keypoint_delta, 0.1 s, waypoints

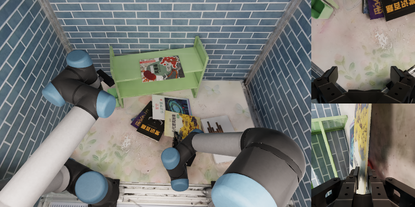R 95 924 400, 2 36 93, -20 92 -35, 12. L -263 696 447, 0 100 -3, 72 -2 -69, 85. Camera 1000, -1 83 55, 100 2 0

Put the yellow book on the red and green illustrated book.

R502497494503489500508468512
